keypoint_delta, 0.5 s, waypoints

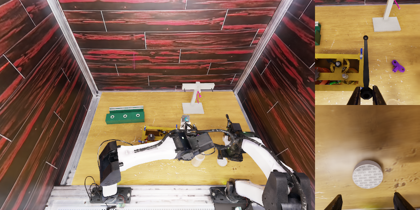R 369 822 291, 0 100 0, 99 0 -13, 68. L 120 658 352, 7 64 76, 100 -3 -7, 14. Camera 885, -1 77 63, 100 1 0

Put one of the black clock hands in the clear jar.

R500500500496500500504500499 L560584408505397548532397550
